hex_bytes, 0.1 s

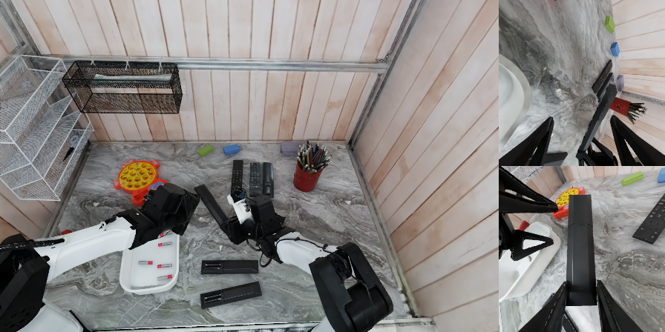R -42 788 418, -69 57 45, 70 36 62, 41. L -156 765 457, 32 69 65, 43 -71 55, 81. Camera 879, 3 77 64, 100 -3 0

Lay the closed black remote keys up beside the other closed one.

8507D080E8528688A8B548138257D673981C80F212
